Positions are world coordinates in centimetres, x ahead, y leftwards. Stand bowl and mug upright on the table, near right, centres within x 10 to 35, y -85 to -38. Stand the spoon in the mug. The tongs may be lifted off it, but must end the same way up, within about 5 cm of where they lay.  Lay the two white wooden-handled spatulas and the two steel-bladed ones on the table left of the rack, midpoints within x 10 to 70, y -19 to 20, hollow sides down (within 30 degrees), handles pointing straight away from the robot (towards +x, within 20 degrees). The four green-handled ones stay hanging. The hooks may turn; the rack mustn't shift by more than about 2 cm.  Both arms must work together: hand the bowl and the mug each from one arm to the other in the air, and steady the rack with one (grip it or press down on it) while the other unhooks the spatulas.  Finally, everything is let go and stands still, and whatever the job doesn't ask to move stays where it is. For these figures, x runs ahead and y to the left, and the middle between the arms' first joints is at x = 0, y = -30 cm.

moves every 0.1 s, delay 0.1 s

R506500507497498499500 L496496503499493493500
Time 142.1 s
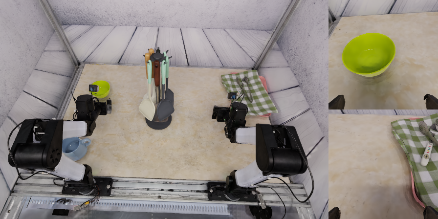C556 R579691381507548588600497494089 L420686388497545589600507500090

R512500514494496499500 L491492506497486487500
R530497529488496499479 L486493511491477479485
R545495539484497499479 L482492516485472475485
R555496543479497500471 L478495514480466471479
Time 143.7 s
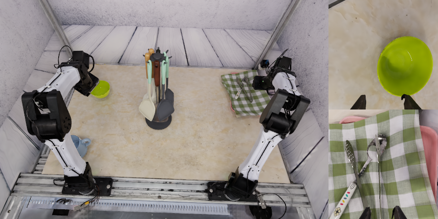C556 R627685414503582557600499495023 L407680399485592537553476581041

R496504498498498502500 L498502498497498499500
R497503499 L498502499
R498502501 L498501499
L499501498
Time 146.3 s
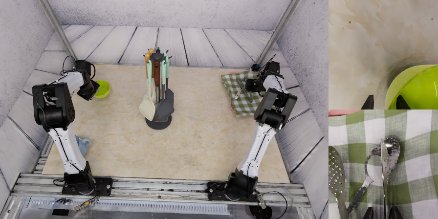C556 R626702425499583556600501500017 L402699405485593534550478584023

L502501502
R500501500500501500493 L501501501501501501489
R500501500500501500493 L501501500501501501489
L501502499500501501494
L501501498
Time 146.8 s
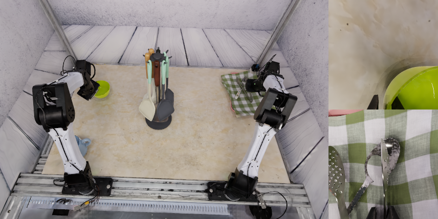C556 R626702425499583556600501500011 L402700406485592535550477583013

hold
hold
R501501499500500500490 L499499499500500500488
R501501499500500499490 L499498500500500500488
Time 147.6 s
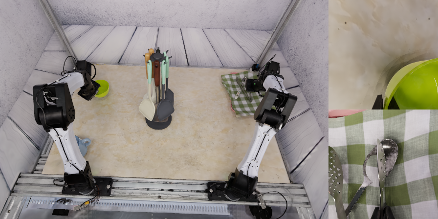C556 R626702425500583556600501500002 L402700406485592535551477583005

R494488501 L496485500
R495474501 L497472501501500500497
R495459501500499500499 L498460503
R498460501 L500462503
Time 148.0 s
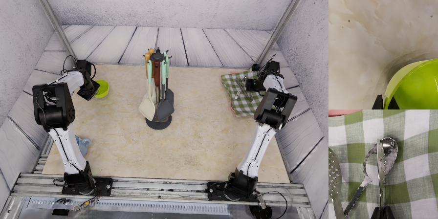C556 R626701425500584555600501499002 L402698405485593533552479583005

R500468499501500500499 L502467502
R499479497 L502477501
R499481498 L501484501
R500478502 L499485503
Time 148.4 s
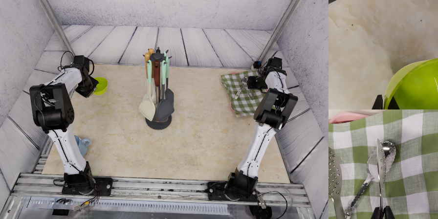C556 R626697424499585553600502499002 L402693404485593533552479583005

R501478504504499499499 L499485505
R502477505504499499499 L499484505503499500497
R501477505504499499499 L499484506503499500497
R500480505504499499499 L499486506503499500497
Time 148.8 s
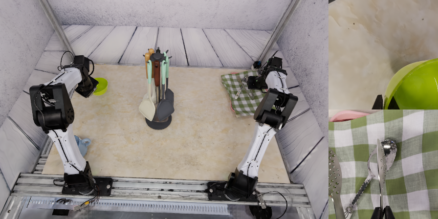C556 R626696424499585553600502499002 L402692404485593532552480583005

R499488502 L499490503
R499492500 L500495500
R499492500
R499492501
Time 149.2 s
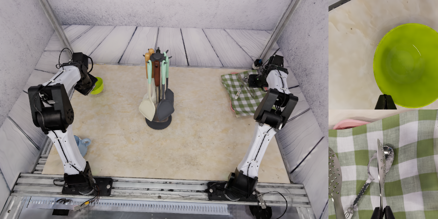C556 R626694424500584554600501499002 L402689406485592535552477583000

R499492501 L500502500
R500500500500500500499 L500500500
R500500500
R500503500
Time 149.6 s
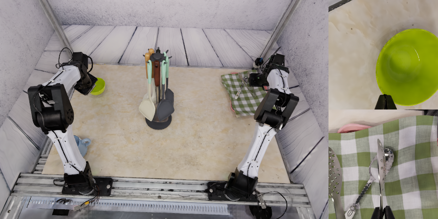C556 R626691425499584555600501499002 L402688406485592535551477583000

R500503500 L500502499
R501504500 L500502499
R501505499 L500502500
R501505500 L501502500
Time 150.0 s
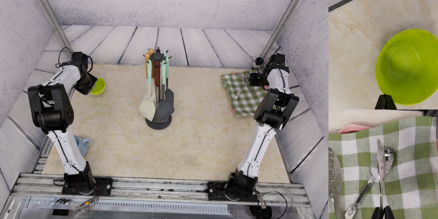C556 R626691424499584555600501499002 L402688406485593535551477583000

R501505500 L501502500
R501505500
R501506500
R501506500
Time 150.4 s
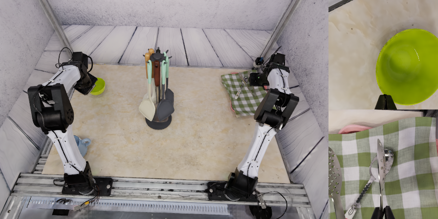C556 R626690425499584555600501499002 L402688405485593535551477583000

R501506500
R500506500 L497502500500500500514
R500506500 L494501501500500500507
R500506500 L492502501500501500516
R501506499 L490503502499501500509
R501506499 L487504502499501499523
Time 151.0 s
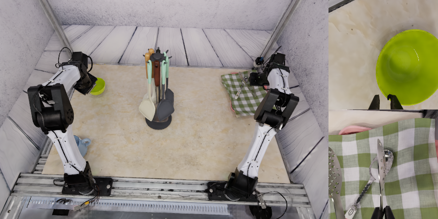C556 R626690425500583555600501499002 L401688406485592535551477583014

R500506499 L487505503499501499516
R500506499 L489514505498502499515
R500506499 L491522507498502499507
R500505499 L493531509498502499500
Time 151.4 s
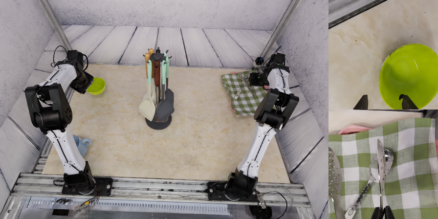C556 R626690425499583555600501499002 L397687407484592536550476583038

R500504500 L494536511
R500502500 L495534512
L496533511
L497528508
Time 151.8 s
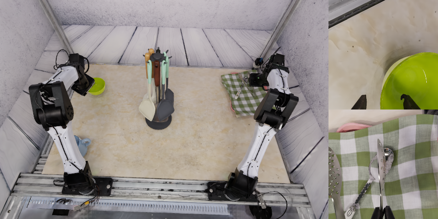C556 R626692425499584554600501499002 L395694409483592535550478584040

L497524506
L501518502499502499493
L504514500498502499493
L504512499498502499485
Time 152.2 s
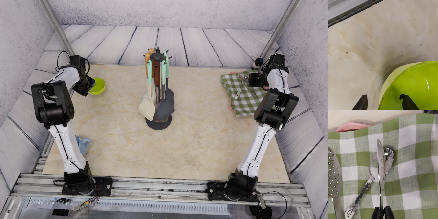C556 R626692425499584554600501499002 L395697411483592536550477583036

L503512499498502499489
L502512498498502499494
L502513498
L503512499
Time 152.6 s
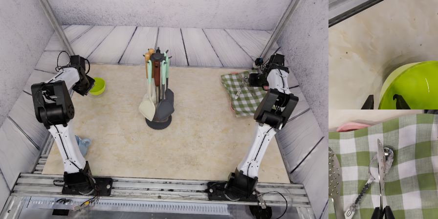C556 R626692425499584554600501499002 L395697411483592536550477583023

L503512499
L503512499498502499490
L502511498499501499490
L501507498499501499494
L501503500
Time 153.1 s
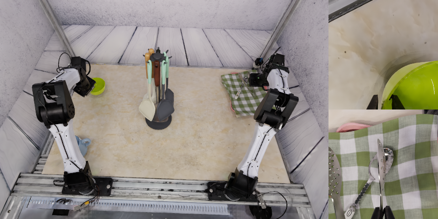C556 R626692425500584554600501499002 L395700411484593534551478583014

L500499502
L500498502
L499498502501499500487
L499497502501499500487
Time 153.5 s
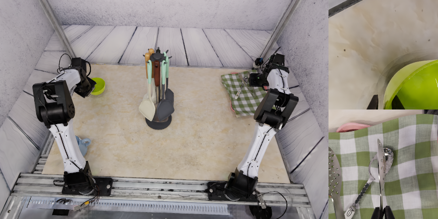C556 R626692425500584554600501499002 L396701411485593534552478583009

L499498501
L499498500
hold
L497492501
L495485501
L496472501501500500496
L497463499
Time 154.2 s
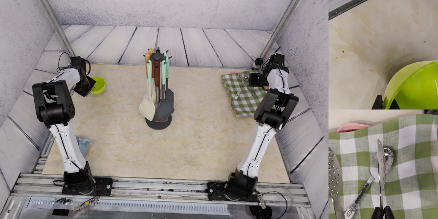C556 R626692425500584554600501499002 L395699412485593535552477582005

L500469496
L503475494
L503482493
L502483495
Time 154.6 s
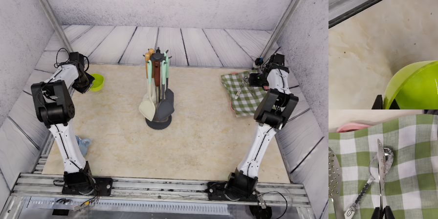C556 R626692425500584554600501499002 L395694412485593534552478583005

L501482497
L500481499
L500481499
L500481499
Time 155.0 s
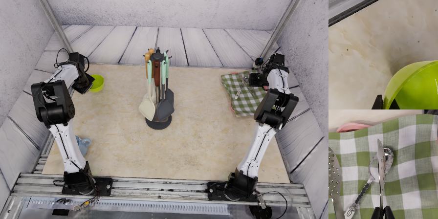C556 R626692425500584554600501499002 L395695411486594532551479583005

L500482500
L500486501
L500493501
hold
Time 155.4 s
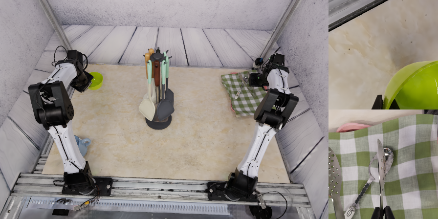C556 R626692425500584554600501499002 L395690411485592535552477582005

L500502500
L500502500
L500502500
L500502500
L500502500
L500502500
L500502500
L500502500
L500502500
L500502500
L500502500
L500502500
L500502500
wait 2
R503499498500509500499 L507500496498504500496
R507498496500518500499 L513498491498507500496
